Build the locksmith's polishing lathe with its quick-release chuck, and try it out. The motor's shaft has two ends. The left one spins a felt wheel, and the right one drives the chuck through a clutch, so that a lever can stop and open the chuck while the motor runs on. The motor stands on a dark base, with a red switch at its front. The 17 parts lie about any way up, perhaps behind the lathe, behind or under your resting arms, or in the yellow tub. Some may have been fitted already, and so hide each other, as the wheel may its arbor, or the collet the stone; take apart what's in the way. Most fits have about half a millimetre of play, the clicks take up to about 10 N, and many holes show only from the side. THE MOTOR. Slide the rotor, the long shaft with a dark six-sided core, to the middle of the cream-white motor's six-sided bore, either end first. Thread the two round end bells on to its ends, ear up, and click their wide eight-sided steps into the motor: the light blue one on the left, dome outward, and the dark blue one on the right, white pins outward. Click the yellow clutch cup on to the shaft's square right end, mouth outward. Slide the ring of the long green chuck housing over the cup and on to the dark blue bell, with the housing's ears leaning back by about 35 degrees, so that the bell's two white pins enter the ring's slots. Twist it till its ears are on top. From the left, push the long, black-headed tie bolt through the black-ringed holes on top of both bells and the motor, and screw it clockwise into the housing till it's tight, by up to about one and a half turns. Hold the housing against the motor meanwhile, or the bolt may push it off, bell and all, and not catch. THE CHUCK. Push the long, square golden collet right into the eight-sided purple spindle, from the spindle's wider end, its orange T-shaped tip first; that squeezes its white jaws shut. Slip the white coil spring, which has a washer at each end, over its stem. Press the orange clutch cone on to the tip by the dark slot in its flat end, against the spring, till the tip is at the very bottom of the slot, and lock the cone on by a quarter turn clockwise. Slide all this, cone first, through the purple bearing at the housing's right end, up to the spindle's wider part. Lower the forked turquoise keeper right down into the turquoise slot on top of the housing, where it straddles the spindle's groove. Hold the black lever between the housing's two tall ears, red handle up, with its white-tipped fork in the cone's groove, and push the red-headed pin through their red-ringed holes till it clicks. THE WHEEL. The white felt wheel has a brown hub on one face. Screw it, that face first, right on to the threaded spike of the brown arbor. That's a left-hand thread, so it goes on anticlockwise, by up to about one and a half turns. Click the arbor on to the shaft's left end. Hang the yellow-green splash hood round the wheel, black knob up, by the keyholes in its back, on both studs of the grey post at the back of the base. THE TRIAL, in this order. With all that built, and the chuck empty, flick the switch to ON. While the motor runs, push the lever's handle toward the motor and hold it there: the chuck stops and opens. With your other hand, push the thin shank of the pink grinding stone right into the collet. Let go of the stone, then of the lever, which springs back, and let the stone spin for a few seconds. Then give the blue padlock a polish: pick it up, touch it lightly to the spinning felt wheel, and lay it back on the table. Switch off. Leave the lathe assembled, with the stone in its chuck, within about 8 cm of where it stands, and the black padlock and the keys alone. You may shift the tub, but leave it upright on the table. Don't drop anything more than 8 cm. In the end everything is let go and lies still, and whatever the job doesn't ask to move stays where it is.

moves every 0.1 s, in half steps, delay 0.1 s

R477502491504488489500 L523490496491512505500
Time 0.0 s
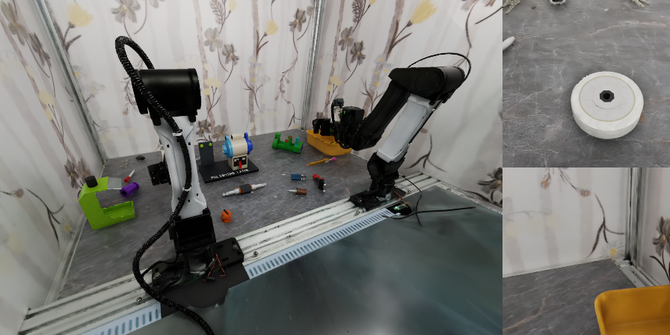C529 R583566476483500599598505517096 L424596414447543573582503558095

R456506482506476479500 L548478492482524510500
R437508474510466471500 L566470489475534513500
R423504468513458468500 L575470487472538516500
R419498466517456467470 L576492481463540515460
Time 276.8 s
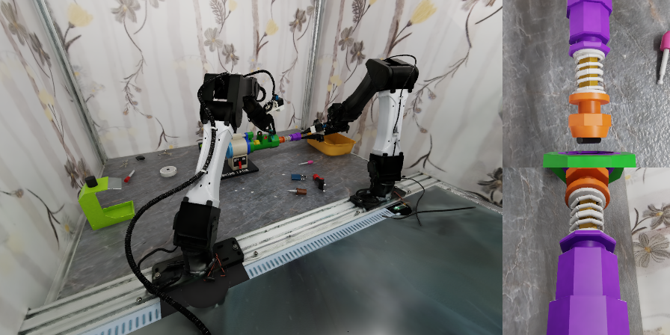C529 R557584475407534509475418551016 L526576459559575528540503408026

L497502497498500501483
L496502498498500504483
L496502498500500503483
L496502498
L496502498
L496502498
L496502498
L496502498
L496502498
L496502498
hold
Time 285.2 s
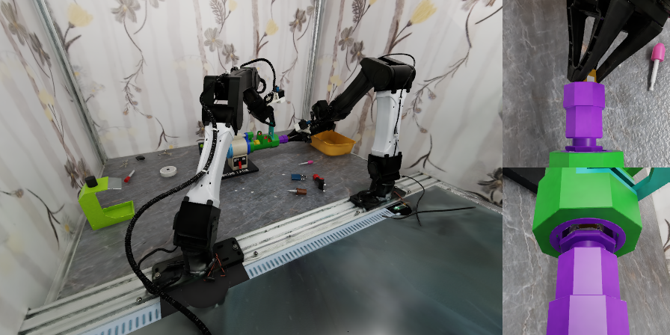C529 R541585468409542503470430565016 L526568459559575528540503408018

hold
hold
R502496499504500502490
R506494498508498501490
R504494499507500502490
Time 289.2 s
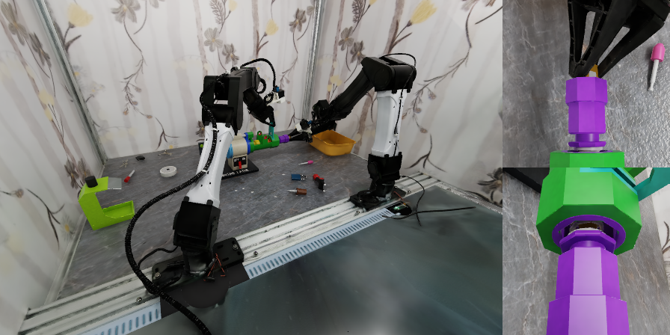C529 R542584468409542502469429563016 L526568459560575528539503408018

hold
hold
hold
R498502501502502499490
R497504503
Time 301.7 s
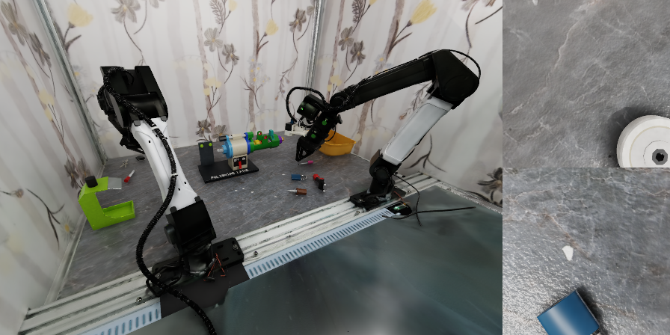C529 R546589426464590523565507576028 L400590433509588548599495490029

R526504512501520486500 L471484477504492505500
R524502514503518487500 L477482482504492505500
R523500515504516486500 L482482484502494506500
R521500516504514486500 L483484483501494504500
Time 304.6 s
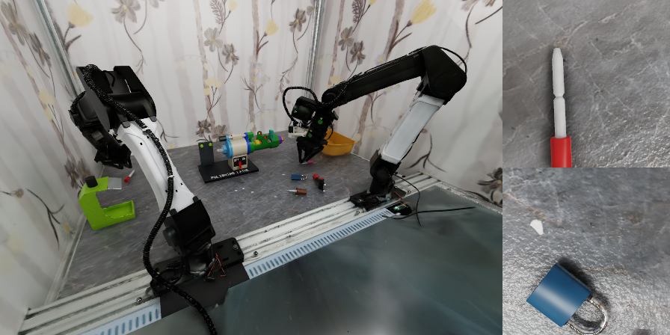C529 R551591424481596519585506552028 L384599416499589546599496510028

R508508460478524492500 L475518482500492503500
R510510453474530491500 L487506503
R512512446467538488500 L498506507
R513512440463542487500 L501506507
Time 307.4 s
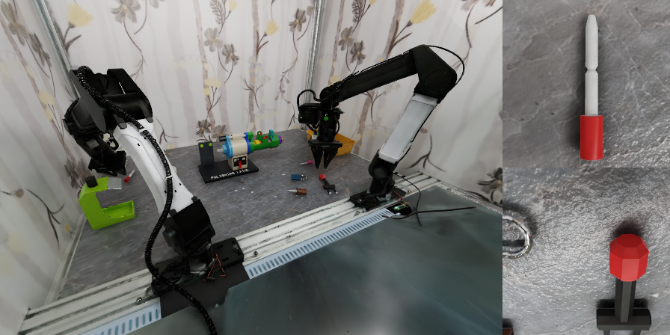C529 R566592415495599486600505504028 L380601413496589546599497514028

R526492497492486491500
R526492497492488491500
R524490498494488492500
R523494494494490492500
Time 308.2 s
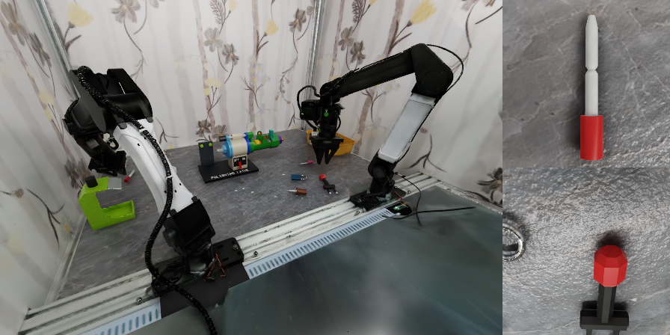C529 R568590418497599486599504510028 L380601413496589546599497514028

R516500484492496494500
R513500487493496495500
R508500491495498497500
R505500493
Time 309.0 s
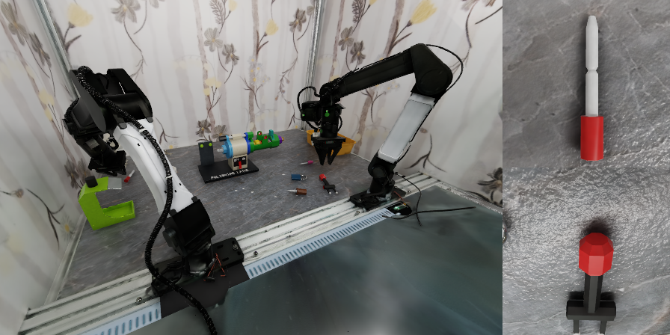C529 R570590417501599483599501512028 L380601413496589546599497514028

hold
R501526507500504500510 L502514512
R502552514498506501510 L505530522
R503550513498504501506 L504530520
R500556513498504501500 L501536517
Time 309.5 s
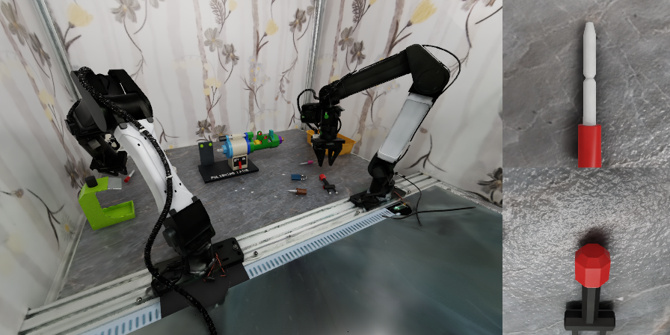C529 R571595418502598481600499509037 L381603416496589546599497514028

R494550515 L496532511
R497554515501504504500 L495532509
R498544510 L495526507
R494536505 L498522507
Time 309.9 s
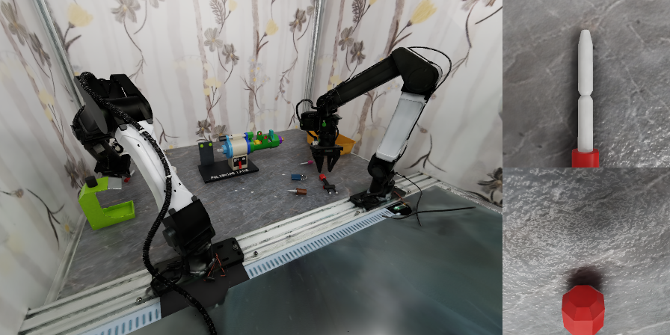C529 R572601420502598481600499508037 L381607417496589546599497514028

R494532499 L497516505
R496532495 L498514504
R496532493 L498516504
R496526493 L498514504
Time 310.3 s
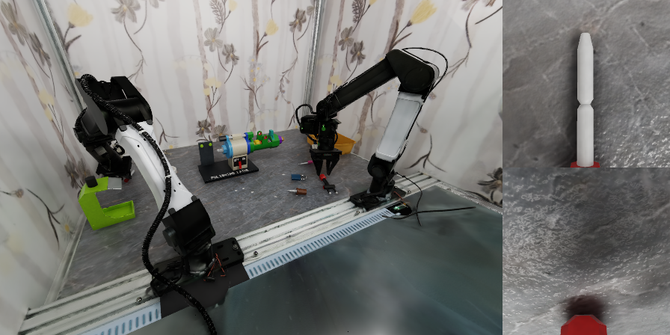C529 R571605420501598482600500507037 L381609418496589546599497514028

R496526493 L498512501
R498526491 L500510500
R498526491 L499506498
R498520491 L499506498
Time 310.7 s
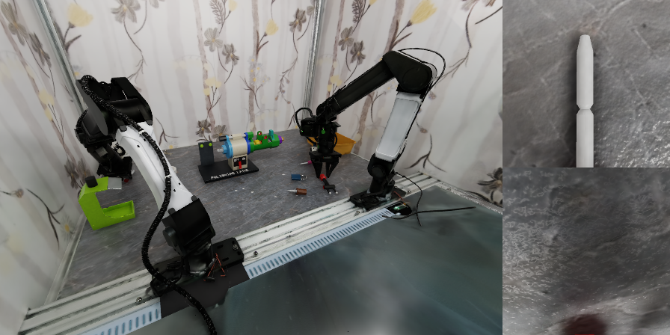C529 R571607420501598482600501507037 L381609419496589546599497514028

R496514493 L499506498
R498512491 L499506498
R499510490 L502506499
R499510490 L502504499
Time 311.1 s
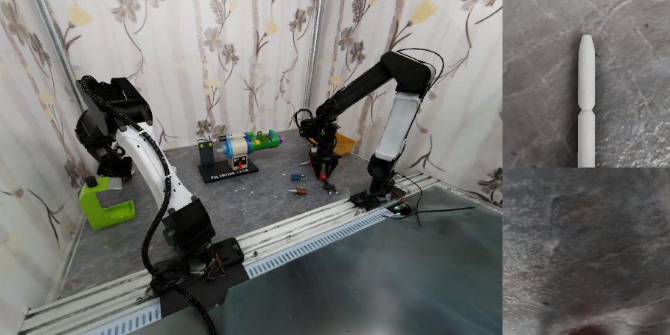C529 R571608421500599483600501507037 L380610419496589546599497514028

R499510490
R499508490
R499506493
hold
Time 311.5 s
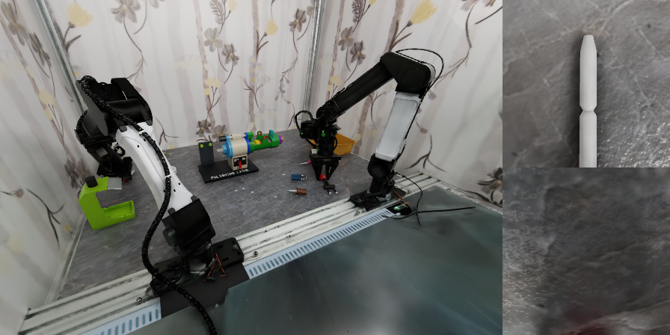C529 R571609419500598482600501507037 L380610419495589546599498514028

hold
hold
R500500500500500500462 L502502499500500497471
R500500500500498500462 L502502499500500497471
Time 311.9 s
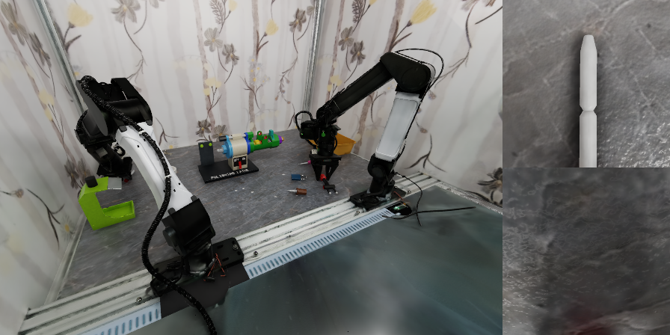C529 R571609419500598482600502507021 L380610419495589546599498514013

R500496500500498500480 L502502499500500497488
R500496500500498500479 L502502499500500497488
R500496500500500500479 L502502499500500497488
R501496502
R501496502
R501496502
R501496502
R501496502
R501496502
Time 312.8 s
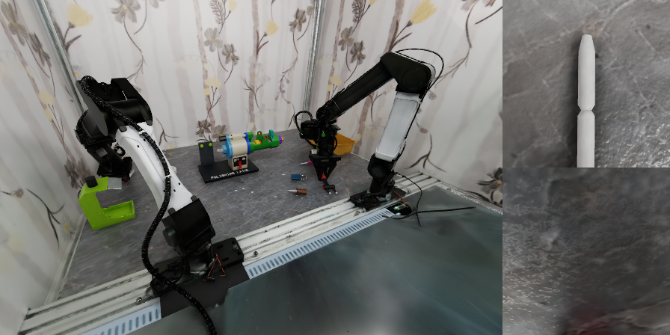C529 R571609419500598482600502507022 L380610419496589546599497514013

R501496502
R501496502
R501496502
R501496502
R500496503
R498496501
R497496503
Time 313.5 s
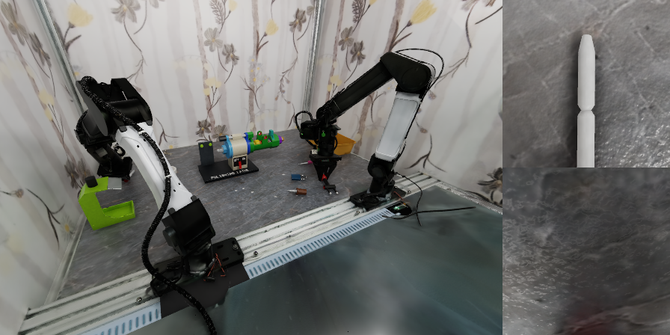C529 R571609419500598481600501507022 L380610419496589546599497514013

R497496503
R497496505
R498498504
hold
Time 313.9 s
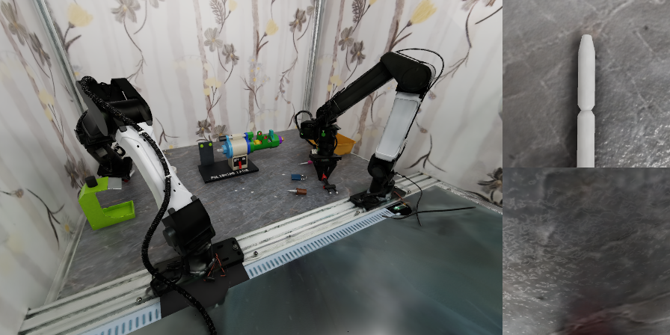C529 R571609419500598481600501507022 L380610419496589546599497514013

hold
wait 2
R493454504504496505490 L512458498
R488406507506492510490 L523414499502498499490
R474384516512482521490 L554386499503496495490
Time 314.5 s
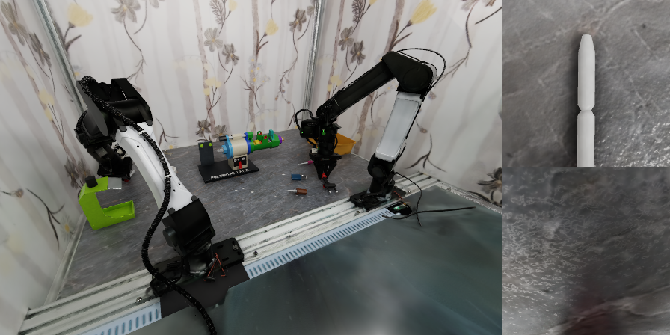C529 R570603420497599484600504508022 L382610418499589545599494515013

R472392516515476524490 L579360504509496495490
R489444499505480512490 L561370511513496503490
R490466498501480510490 L563392510514496501490
R486472502503480513490 L561420504512494498490
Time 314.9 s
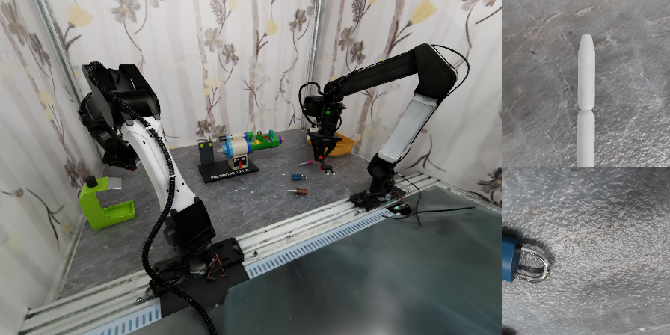C529 R566589423488599492598514517022 L391596419501589545598491515013

R473460512509478521490 L572434499508494494490
R475466513510482518490 L551438502509494498490
R473466515511482519490 L556428511514494501490
R472468516509480521490 L562426508516494500490
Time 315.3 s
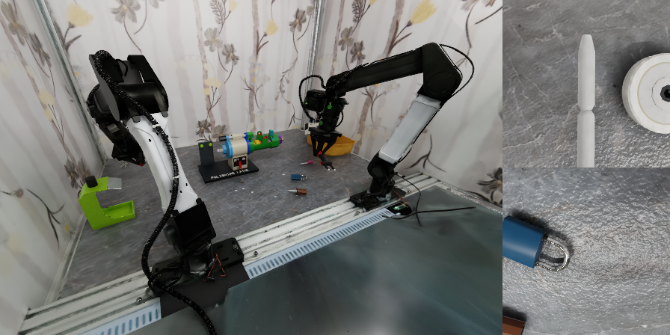C529 R563584424481598494594520528022 L402591418505589545597485518013

R467460520513478525490 L573424507514494498490
R471466519511484522490 L551430512515496503490
R469466518512482524490 L555432509516494500490
R464466519512480524490 L562438506514492498490
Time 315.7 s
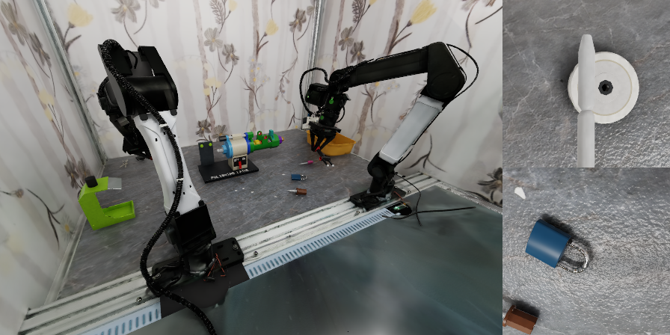C529 R561579426474596496590526536022 L413585419507588547597482519013

R460458523515478527490 L576438504515492496490
R463464521515482524490 L556440508516494500490
R461464525516482526490 L557440509516494500490
R458462525516480528490 L562444508514492498490
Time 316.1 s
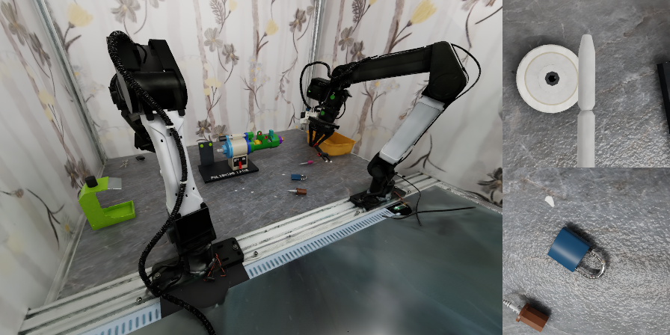C529 R558576427468595497585530543022 L423581419510587548595478520013

R453456531518478531490 L575444505515492496490
R458462527516482528490 L556446508516494500490
R456460526516480528490 L555446506516492500490
R455458527517480530490 L559450505516490497490
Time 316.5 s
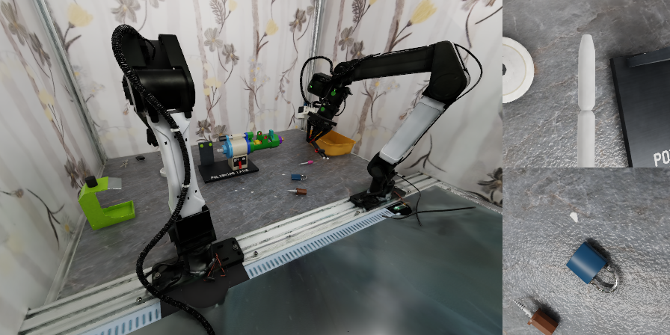C529 R555572429459591499578535552022 L435577419513586549594473522013

R452452530520478533490 L573450507516490497490
R456460526519482529490 L553452510517492502490
R456458526519480529490 L550450513517490502490
R453454528520478533490 L550454513518488500490
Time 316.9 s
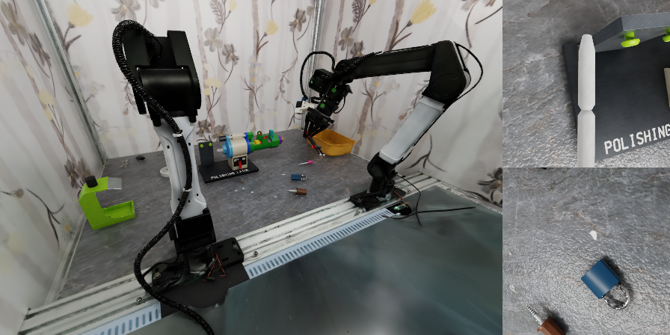C529 R551568431452588499570539560022 L448574419518585550592468523013

R449448532522476536490 L564456511518488500490
R455458527518480531490 L547456513518490503490
R454458526520480530490 L544454515520488502490
R453456528518478531490 L547456516521486501490
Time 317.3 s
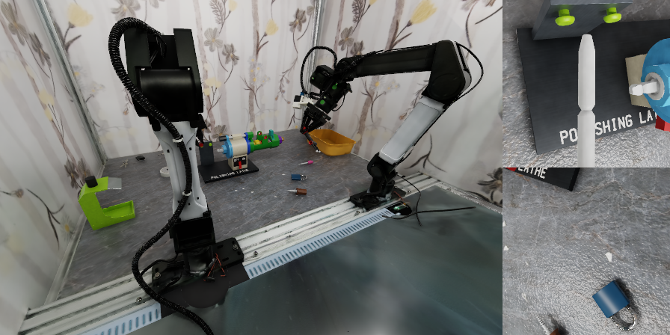C529 R548564433444583500562542567022 L459572419520584550590464524013

R449450532521476535490 L564458514520486499490
R455456530517480530490 L547458516521488501490
R454460526518480531490 L542456519524486501490
R452460527518478531490 L545460520523484499490
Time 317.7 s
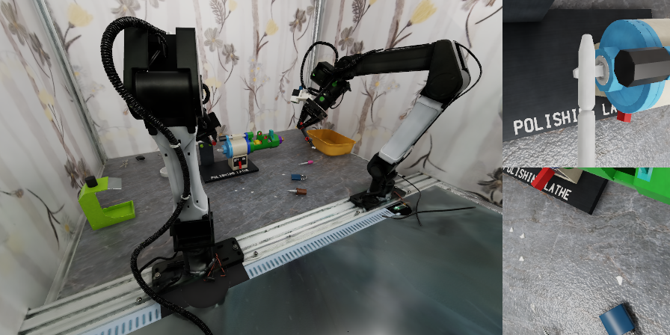C529 R545560435436577499552543574022 L470571418522583551588461525013

R450456531521476535490 L562462518524484498490
R458462527519480529490 L548460520523488499490
R455460527520478530490 L549458521526488497490
R452456527520476533490 L573458522526494491490
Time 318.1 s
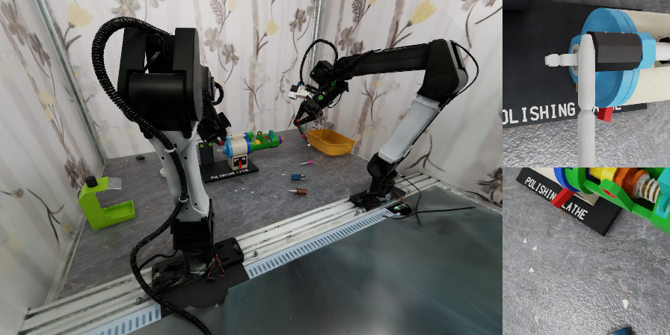C529 R541558437430571498542544580022 L477571418518583553586461532013

R450452531522474536490 L597460523527498488490
R458460527518480531490 L592458520527506485490
R458458525520478530490 L615458519527514480490
R456456526520478533490 L640460518528522474490
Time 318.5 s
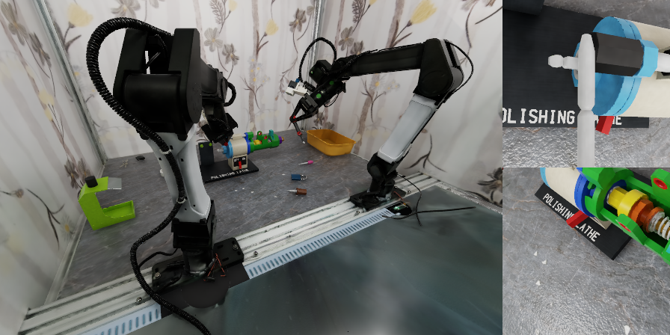C529 R537554439423564495530543585022 L479572419505582556582464545013

R452454530522474536490 L666462518530526470490
R461460525518480531490 L657458517528534468490
R469466518516484526490 L647454520529542466490
R476468512514490520490 L640450524527550464490
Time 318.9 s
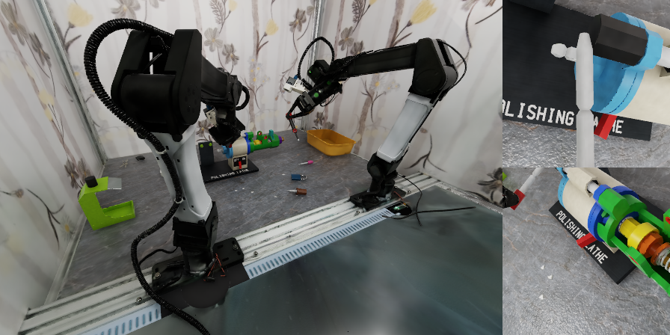C529 R534552441418557492519541589022 L482574419495582557577467554013

R479472512511492517490 L635448525529552466490
R482476513510494515490 L634448526529554466490
R474470516512488521490 L662454526530554464490
R477472516513488518490 L662454526530554464490
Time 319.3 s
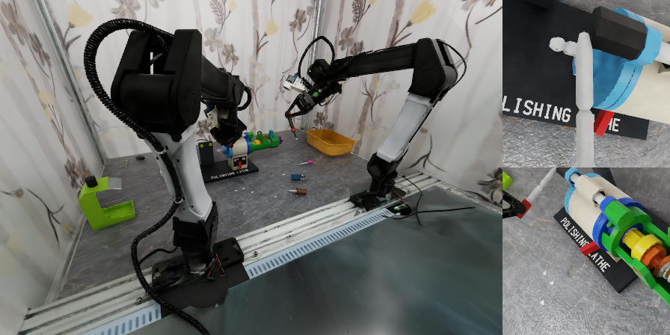C529 R532550441416554491515539591022 L483574418495582557576466555013

R482480513509492514490 L658454527530554464490
R481480511510488515490 L661454530533548465490
R476478515512484521490 L602466529528514477490
R479480515513486518490 L561474527524502485490
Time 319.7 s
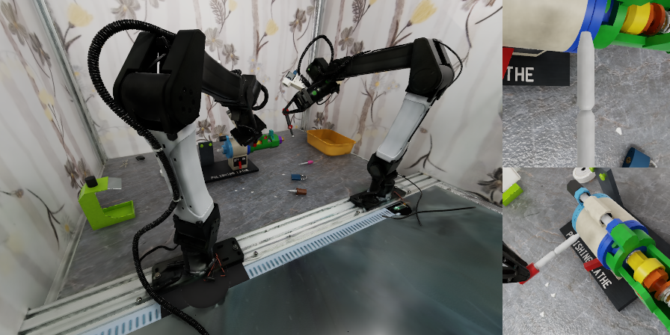C529 R530548443413549488508536593022 L507572419523577560580451534013

R477480516514484520490 L565484524523496486490
R473474515516482523490 L561488527523490486490
R469470518517480527490 L574494529524486485490
R476478515512484521490 L554486528524488488490
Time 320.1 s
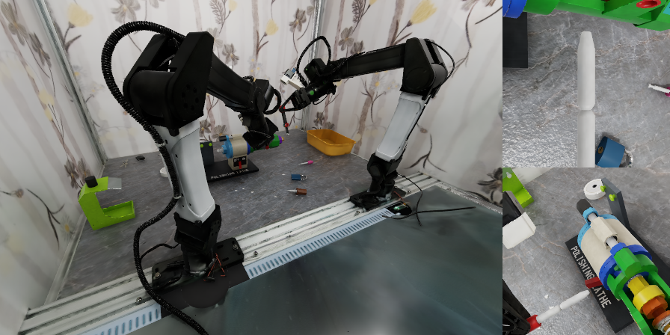C529 R527546445411542484498532595022 L520576418528576559579447531013

R474476516515480524490 L538492549524486488490
R470472517519478529490 L529494572525484487490
R472476516517478527490 L525494573524484488490
R469476518520476530490 L519476557525488489490
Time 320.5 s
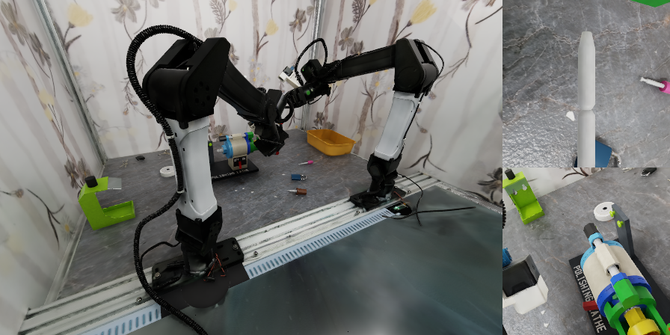C529 R523544447409535479488526596022 L526583421528576559577446533013

R464472519521472535490 L511446548529490488490
R460474523524468538490 L507430543529490488490
R458480522525466539490 L505436537528492490490
R469496516523472533490 L503440534525492492490
